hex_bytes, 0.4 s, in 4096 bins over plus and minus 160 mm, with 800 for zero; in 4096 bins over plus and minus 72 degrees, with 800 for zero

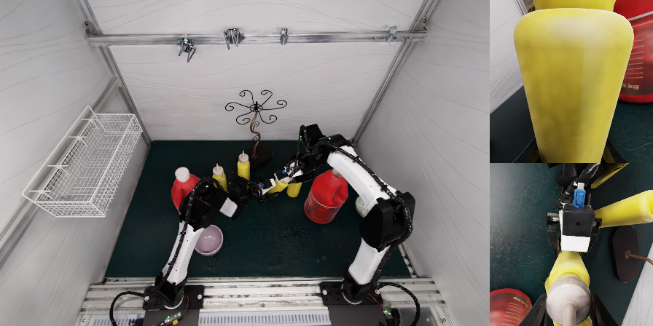R 165 674 499, -44 88 16, -39 -35 85, 42. L 134 797 535, 94 6 34, 31 34 -89, 48. Camera 880, 0 76 64, 100 0 0

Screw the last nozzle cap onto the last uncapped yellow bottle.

7CF7B57DE6AC804C399178008008007FE801803888
